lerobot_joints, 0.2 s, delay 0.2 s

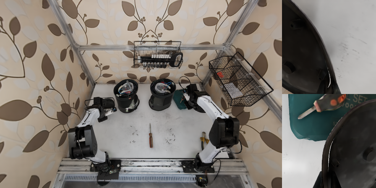R joints 5 101 82 -54 18 -18, 396 -324 129, 31 -28 -91, 29 -88 38, 9. L joints 9 90 58 -40 -5 75, 331 374 73, 31 14 -94, -86 -39 -34, 9. Camera -97 55 909, 61 2 -79, 1 -100 -2
{"right_j1.pos": 4.6, "right_j2.pos": 101.1, "right_j3.pos": 82.1, "right_j4.pos": -53.6, "right_j5.pos": 18.5, "right_j6.pos": -18.5, "right_grip.pos": 10, "left_j1.pos": 8.7, "left_j2.pos": 89.7, "left_j3.pos": 57.6, "left_j4.pos": -40.3, "left_j5.pos": -4.6, "left_j6.pos": 75.3, "left_grip.pos": 9}

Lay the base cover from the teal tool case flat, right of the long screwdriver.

{"right_j1.pos": 14.1, "right_j2.pos": 85.9, "right_j3.pos": 60.2, "right_j4.pos": -50.5, "right_j5.pos": 20.3, "right_j6.pos": -7.0, "right_grip.pos": 0, "left_j1.pos": -13.5, "left_j2.pos": 77.5, "left_j3.pos": 46.6, "left_j4.pos": -53.0, "left_j5.pos": -19.6, "left_j6.pos": 20.9, "left_grip.pos": 0}
